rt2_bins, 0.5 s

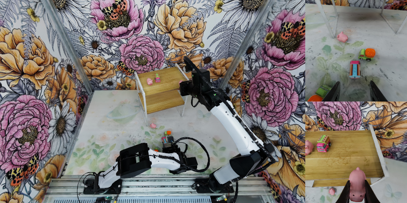R 423 -133 385, 85 23 -48, 26 -97 0, 23. L 214 -59 74, 87 18 -46, 20 -98 0, 43. Camera -126 42 893, 64 -1 -77, -1 -100 1

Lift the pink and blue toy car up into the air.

0 157 137 130 128 128 128 203 143 130 110 128 128 128 136
